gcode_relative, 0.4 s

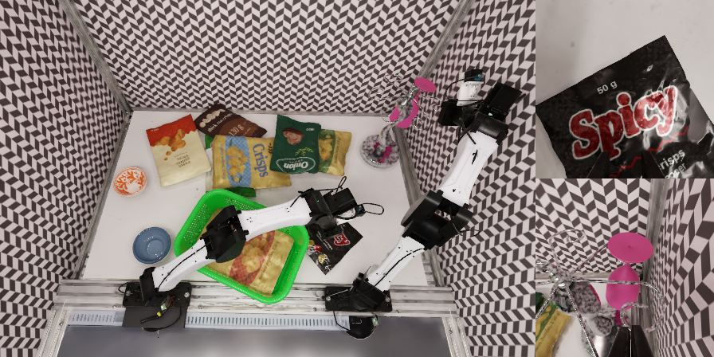R 496 -540 337, 86 2 -51, 1 -100 -1, 0. L 216 -238 56, 11 -38 -92, -97 -25 -1, 23. Camera -140 -19 1000, 49 0 -87, 2 -100 1

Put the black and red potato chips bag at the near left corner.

T1 G91 G1 X-0.1 Y0.0 Z0.5
T2 G91 G1 X-0.1 Y-2.3 Z-16.0 A0.6 B-0.1 C-0.2 S21.7
